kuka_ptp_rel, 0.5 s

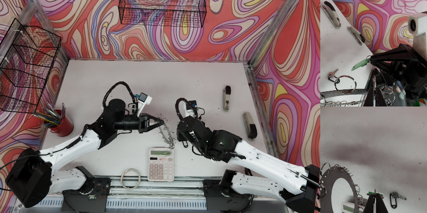R joints 60 59 53 -39 29 39, 214 -99 218, 71 28 -64, 22 -96 -17, 2. L joints -37 71 37 19 45 -42, 209 -10 231, 10 -98 -18, -58 -21 79, 2. Camera -123 -5 932, 50 0 -87, 1 -100 1

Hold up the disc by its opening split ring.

R: PTP_REL {A1 6.04, A2 5.36, A3 6.02, A4 -7.56, A5 6.06, A6 11.29}
R: GRIP(0.0)
L: PTP_REL {A1 -1.00, A2 2.48, A3 2.98, A4 -2.75, A5 0.41, A6 -6.24}
L: GRIP(0.0)
